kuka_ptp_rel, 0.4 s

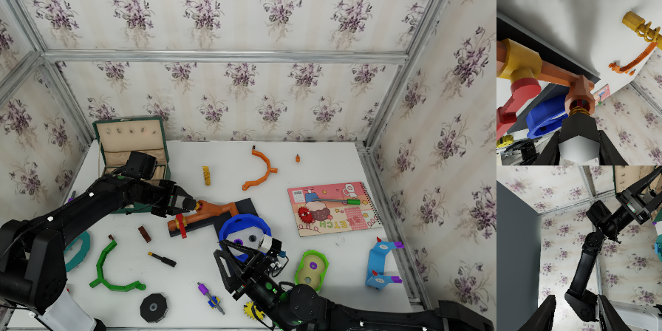R joints 75 54 18 51 26 101, 144 -20 290, 64 73 24, -6 36 -93, 41. L joints -15 98 70 -33 35 -90, 364 109 128, 25 -65 -72, 84 -22 49, 34. Camera -113 -62 867, 65 -1 -76, 0 -100 2

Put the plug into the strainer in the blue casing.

R: GRIP(41.0)
L: PTP_REL {A1 -0.47, A2 0.64, A3 -0.23, A4 1.18, A5 -0.25, A6 -0.52}
L: GRIP(0.0)
